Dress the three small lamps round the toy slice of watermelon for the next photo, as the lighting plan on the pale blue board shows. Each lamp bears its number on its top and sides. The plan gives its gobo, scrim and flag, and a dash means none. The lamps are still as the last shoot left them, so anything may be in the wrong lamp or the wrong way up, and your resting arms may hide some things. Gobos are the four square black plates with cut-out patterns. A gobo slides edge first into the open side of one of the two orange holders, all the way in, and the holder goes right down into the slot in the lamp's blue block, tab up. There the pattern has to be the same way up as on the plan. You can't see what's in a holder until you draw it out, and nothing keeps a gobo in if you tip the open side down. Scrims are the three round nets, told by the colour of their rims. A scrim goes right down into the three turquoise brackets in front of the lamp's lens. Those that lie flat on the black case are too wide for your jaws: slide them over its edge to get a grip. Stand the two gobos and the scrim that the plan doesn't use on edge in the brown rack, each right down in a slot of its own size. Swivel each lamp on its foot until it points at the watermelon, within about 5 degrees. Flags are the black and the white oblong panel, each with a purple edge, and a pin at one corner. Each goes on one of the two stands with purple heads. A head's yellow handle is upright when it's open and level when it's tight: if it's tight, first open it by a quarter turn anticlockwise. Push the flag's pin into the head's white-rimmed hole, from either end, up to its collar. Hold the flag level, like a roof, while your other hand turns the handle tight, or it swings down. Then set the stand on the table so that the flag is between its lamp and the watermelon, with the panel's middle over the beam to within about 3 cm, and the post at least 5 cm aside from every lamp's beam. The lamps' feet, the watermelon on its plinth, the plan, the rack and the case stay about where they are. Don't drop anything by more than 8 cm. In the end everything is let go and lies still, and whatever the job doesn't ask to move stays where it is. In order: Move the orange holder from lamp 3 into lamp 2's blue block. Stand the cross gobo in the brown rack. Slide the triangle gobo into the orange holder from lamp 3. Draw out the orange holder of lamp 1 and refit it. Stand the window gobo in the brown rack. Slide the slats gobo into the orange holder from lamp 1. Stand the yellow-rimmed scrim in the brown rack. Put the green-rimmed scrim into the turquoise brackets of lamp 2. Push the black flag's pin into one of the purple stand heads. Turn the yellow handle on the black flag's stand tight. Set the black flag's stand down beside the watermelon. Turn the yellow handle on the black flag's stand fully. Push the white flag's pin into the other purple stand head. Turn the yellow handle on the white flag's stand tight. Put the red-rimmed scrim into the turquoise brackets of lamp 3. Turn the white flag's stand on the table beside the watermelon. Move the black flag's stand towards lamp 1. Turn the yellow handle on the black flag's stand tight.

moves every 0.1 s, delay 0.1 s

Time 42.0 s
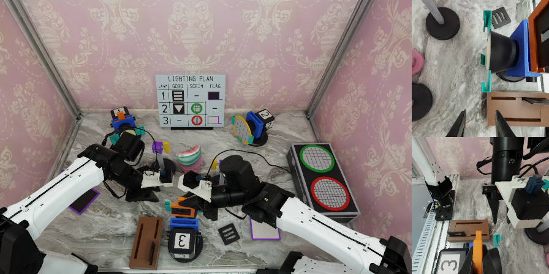C551 R485656325409542505506502600008 L465678339551586500501500400032

R505488503500499517493 L486457489495500489500
R505486505501498520493 L492460490494500485500
R504485508502497523493 L497464490493501480500
R503486513503496524493 L503469490495502476495
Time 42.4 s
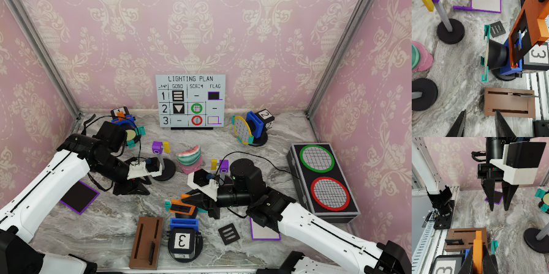C551 R487656327404528506507503600008 L460667339559581499506495400032

R500484516505495525493 L509472492498503473495
R497483517505494522493 L517474489502505473500
R498483514505494518493 L520478486505506475500
R499481510505495515493 L520479488507505479500
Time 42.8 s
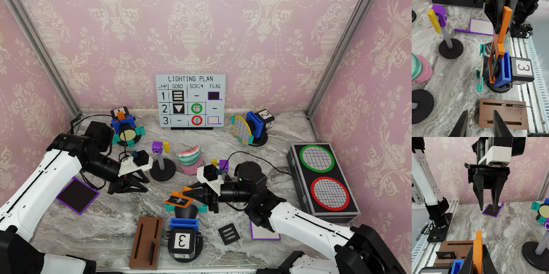C551 R486657333400509504504503600008 L461662338574567497505491401028

R501484504504496510493 L518483492508504483500
R502489501502497506493 L516487496506503487500
R503494500500499503493 L516491496504503490500
R503498501 L515492496504502492500
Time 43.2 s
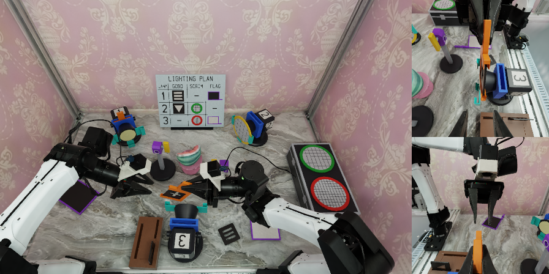C551 R485652335400498499499498600008 L465660336582558499501497400028

R503502503 L514493496504502492500
R503503503497501500493 L513492496504501492500
R502503502 L510492498503501493500
R501504501 L507492498502501494500
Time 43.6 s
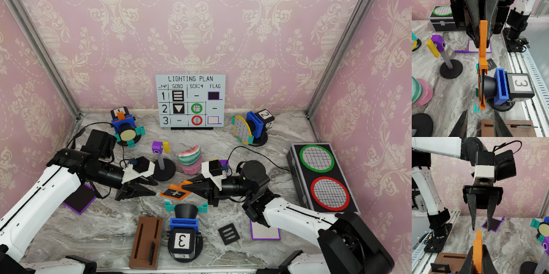C551 R486651335400497499499498600008 L468660335584555500500499400028

R500504501 L505492499501501495500
R500503501 L505493497500501496500
R500502501 L504493496500502496500
L504493496501502496500
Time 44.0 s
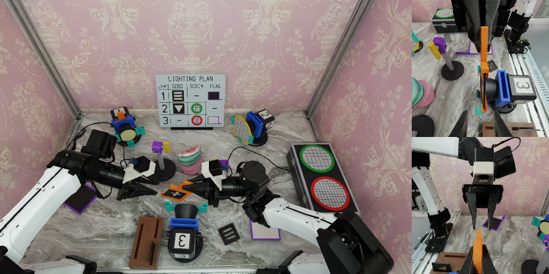C551 R486652335400497499499499600008 L469660336584554501501500400028

L503494497501501496500
L502495498
L501497499
L501499500
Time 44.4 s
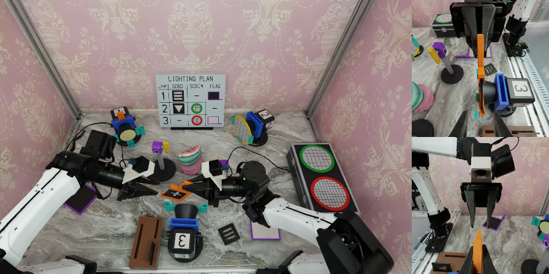C551 R486652335400497499499500600008 L469658335586551500500501400028

hold
hold
hold
hold
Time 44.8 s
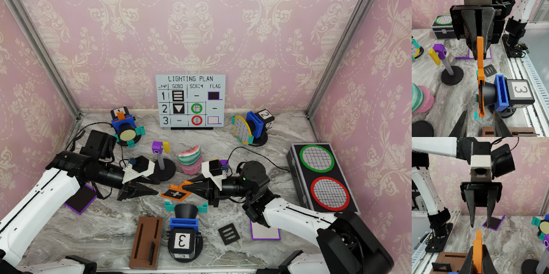C551 R486652335400497499499500600008 L470658335586550500500501400028

L507506499499499501500
L515511499499497501500
L520513499500497501500
L520512505502495501500
L516509512504494501500
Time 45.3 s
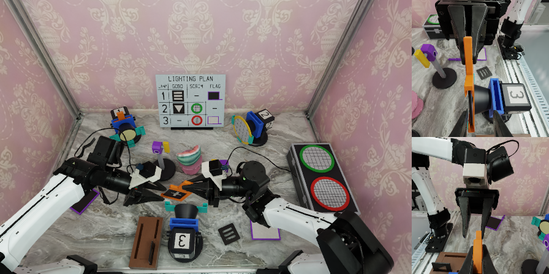C551 R486652335400497499499500600008 L475661331587549496497497400028

L514509514504494502500
L508505514504494502500
L504503513504494502500
L500503512503495503481
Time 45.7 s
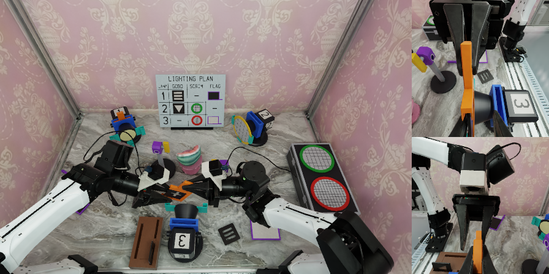C551 R486652335400497499499500600008 L479663332587549498499498400028

L499504510503496503481
L498503509503496503491
L498503506502497503500
L498503506502498502500
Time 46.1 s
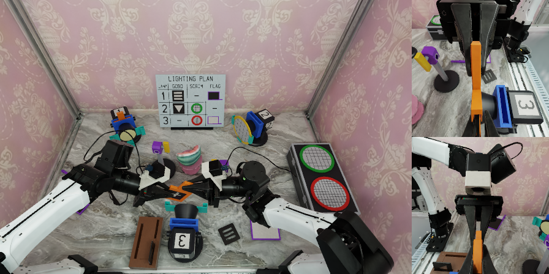C551 R486652335400497499499500600008 L479663333587549500501499400009

L499502505
L499501503
L500500503
L500500502
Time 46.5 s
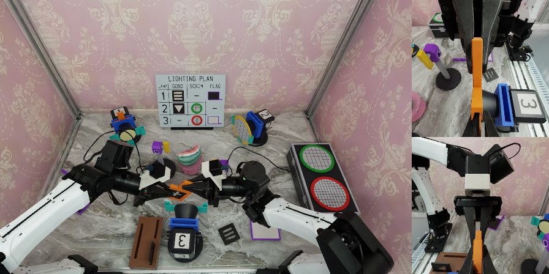C551 R486652335400497500500500600008 L479664334586551502502499400009

hold
hold
L500500501500500500492
L500500501500500500492
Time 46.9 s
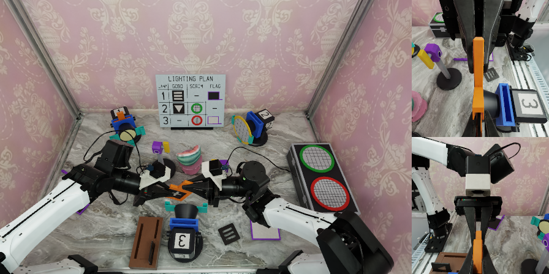C551 R486652335400497500500500600008 L479664334586551502503500400005

hold
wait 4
L495497500
L489494501
L482489499
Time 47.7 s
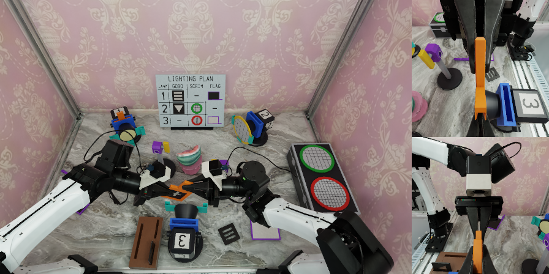C551 R486652335400497500500500600008 L479664335586551503503501400002

L477486498
R500499498 L471483497
R500500498 L467481496
R500500497 L466481495
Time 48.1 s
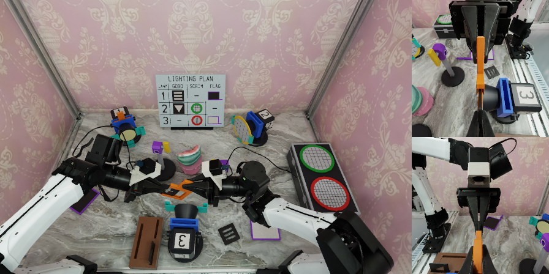C551 R486652336400497502502499600008 L472659336586550503503502400002

R500501497 L467482493
R500501496 L478489492
R499501495499497499493 L489494491
L498497487497503499499
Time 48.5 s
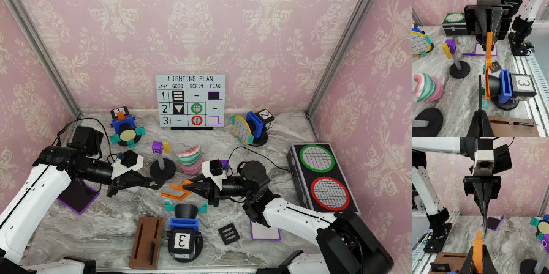C551 R486652335400497499499499600008 L462655337585552506506503400002

L501496489497502498499
R500499503 L501496492497501498499
R500499503 L501495492498501498499
R500498502 L501495493
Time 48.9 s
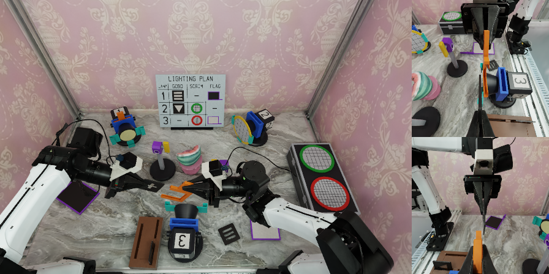C551 R486653335400498498498500600008 L462655336585552504504501400002

R500498502 L502495495
R500497502 L502495497
R500497502 L501495498
R500497501 L501496498
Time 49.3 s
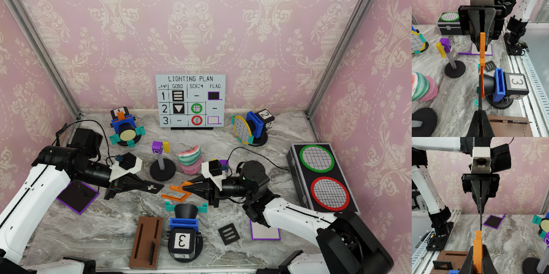C551 R486653335400498499499501600008 L462655335586551503504500400002

R500497501 L501498499
R500497500
R500497500
R500498500
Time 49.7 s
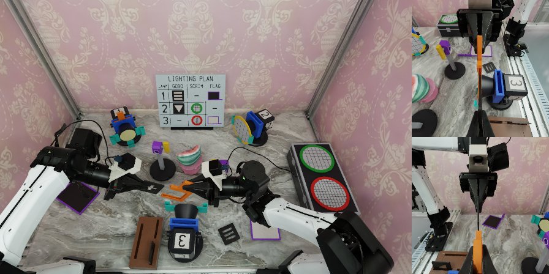C551 R486653335400498500500500600008 L462654334586551503503500400002

hold
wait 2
R502498509500503499493 L495499500499499503499
R505496517499507498493 L489497499498498506499
R511496530497512496493 L488498494495497512499
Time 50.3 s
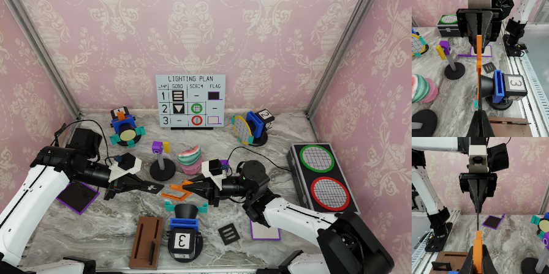C551 R486652336400498501501501600008 L462653334586551503503500400002

R516497539495517494493 L488504489491497517499
R514501533495515494493 L489511490490497517499
R517504533493515493493 L489516488487495519499
R520506534492516491493 L489519488484493520499
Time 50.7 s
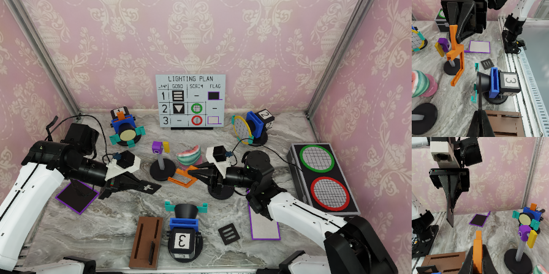C551 R490649346401502515515503599008 L461650332582558503505498400002

R519505530494514492493 L490517490485493518499
R523504529494515492493 L490517491484491519499
R527506528493516491493 L489518491483489520499
R523506524493514492493 L490517493486490517499
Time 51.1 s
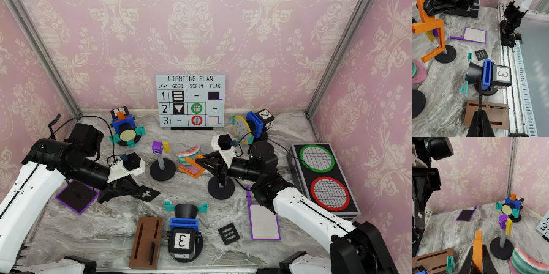C551 R496649356405510530531508595008 L460651328574568498510487401002

R522504520494513492493 L489518493485488518499
R521506517494511492493 L490519492483487519499
R517506512496508494493 L491519491482486521499
R511505507498505496493 L491520492481484522499
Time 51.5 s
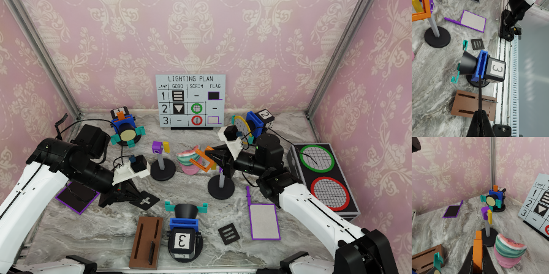C551 R503649363412518543545511588008 L460654324565575494520475405002

R504504501 L490521494481482522499
R501501500 L489521495482481523499
R501499499 L489521496483480523499
R501498499 L490521497484480523499
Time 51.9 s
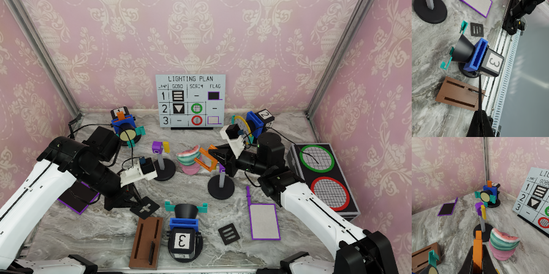C551 R505651365414522546549512586008 L460658321555583487536463414002

R500497499 L490522498485479523499
R500498500 L490522500485479523499
L490523501487479523499
L491524502488479524499
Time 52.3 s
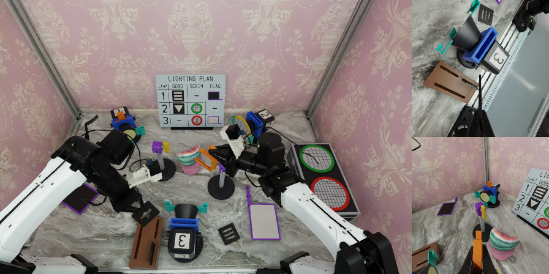C551 R505651365414522546549511587008 L461662319544588482556458429002

L491524502489478524499
L491525504490478524499
L491527506491477524499
L492528507493478525499
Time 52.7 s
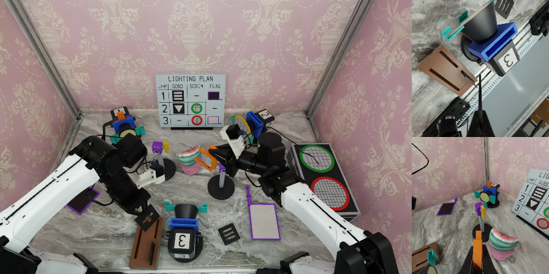C551 R505650365414522546549510587008 L462667319532592477574460446002

L492531508494478525499
L492533509495477525499
L491536510496477525499
L490539510497477526499
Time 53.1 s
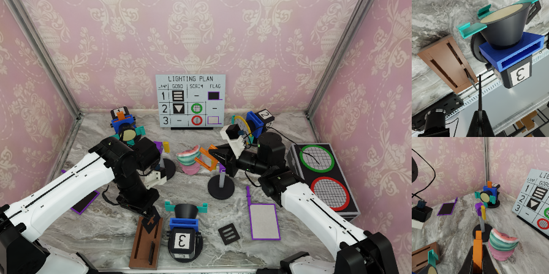C551 R505650364414521546548510587008 L464674320522594475589470464002

L490541511499478525499
L489539511500481523499
L489536511501483520499
L488527509502488517499
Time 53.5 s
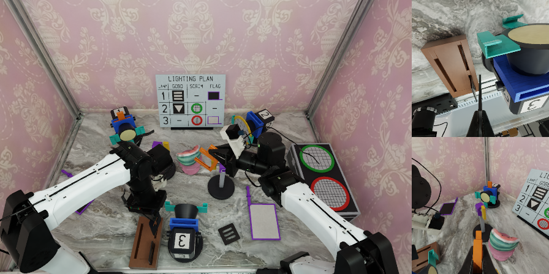C551 R505650364414521545548510587008 L465683323511596474597484483002

L487524507502492514499
L486522505502495513499
L485523503501496512499
L485523503500497512499
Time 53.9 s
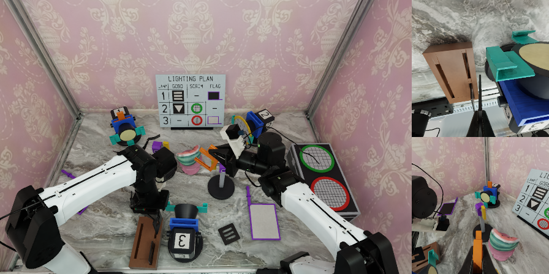C551 R505650364414521545548510587008 L466688325509597477599489491002

L485521502500497512499
L485520502500498512499
L485520502500498512499
L484519501500498511499
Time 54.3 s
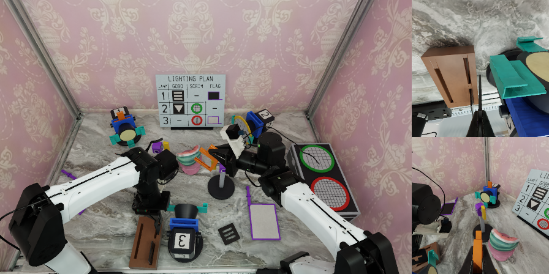C551 R505650364414521545548510587008 L466691325507597477599491494002

L484516500500499511499
L484513500500499511499
L484511500500500510499
L484511499500500510499
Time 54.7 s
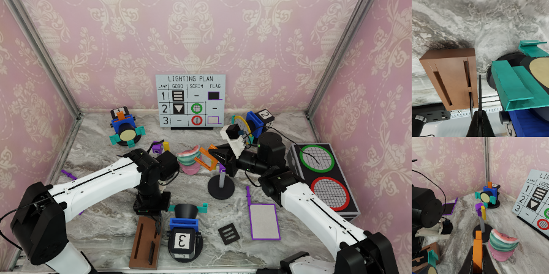C551 R505650364413521545548510587008 L466693326507597477600492496002

L484511499500500510499
L485510499500500509499
L489506499500500507499
L492502499500500504499
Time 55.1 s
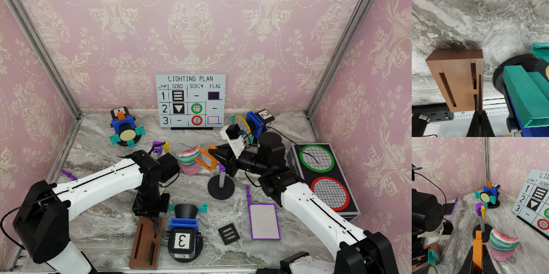C551 R505650365414521545548510587008 L463695326501597477600498496002

L495500499
L497500498
L498499498
hold
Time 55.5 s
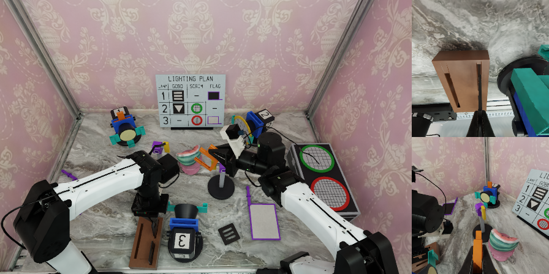C551 R505650365414521545548510587008 L462696326499597477600500496002

hold
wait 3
L500502501
L500505503500499501499
L500506504
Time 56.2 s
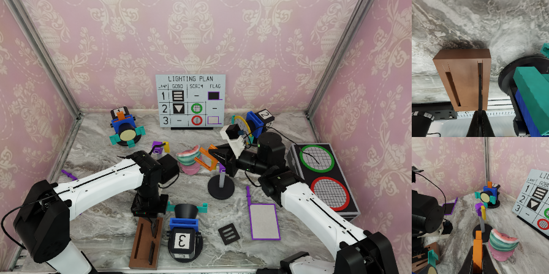C551 R505650365414521545548510587008 L462696325498597476600501496002

L501505504
L501503504
L502502504
L502502504
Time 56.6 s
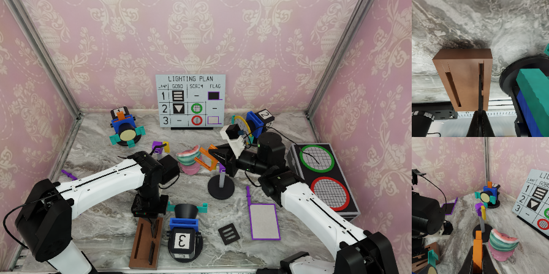C551 R505650365414521545548510587008 L461696325497597476600502496002

L502502504
L501502503
L501501502
hold
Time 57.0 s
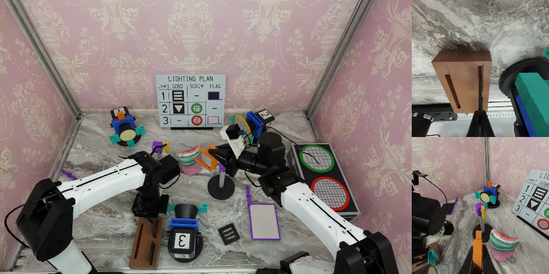C551 R505650365414521545548510587008 L462697326497597476600502496002

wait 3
L500502499
L500505499
L500505499
L500503500
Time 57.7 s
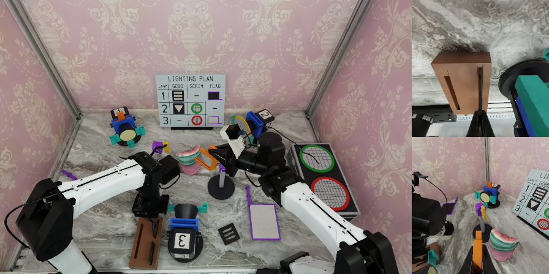C551 R505650365414521545548510587008 L462698326497597477600502496002

hold
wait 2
L500503500
L500506500
L500507500
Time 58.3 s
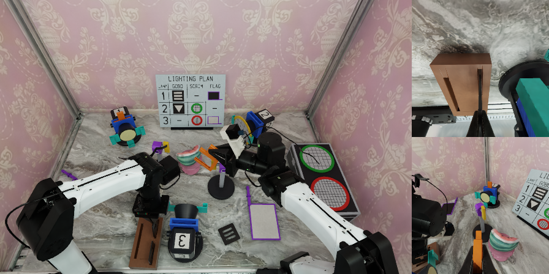C551 R505650365414521545548510587008 L462699326498597477600502496002

L500508500
L500508501
L500507501
L500504501
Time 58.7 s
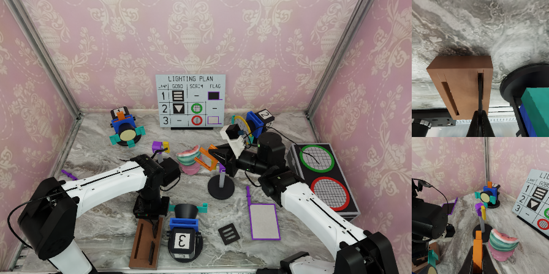C551 R505650365414521545548510587008 L462701326497597476600502496002

hold
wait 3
L500497504
L500494509
L501494509
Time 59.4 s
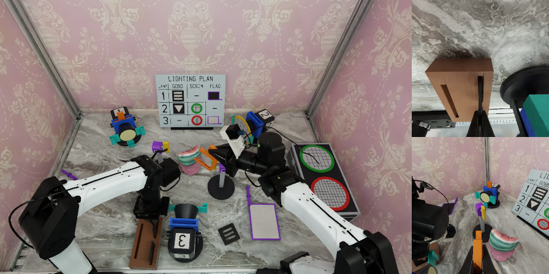C551 R505650365414521545548510587008 L462702326498597476600502497002

L502494507502502500499
L503497503507502499499
L503499501511502499499
L501501501515502498499
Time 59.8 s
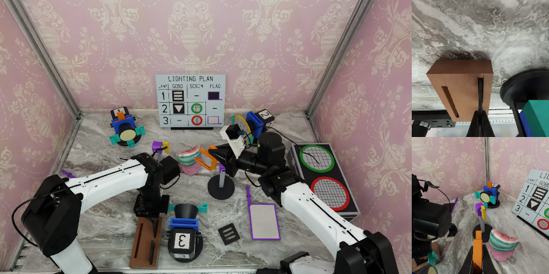C551 R505650365414521545548510587008 L462702327497597476600502498002

L501500500518501498499
L501500501517500498499
L501501501516500499499
L501501502513499500499
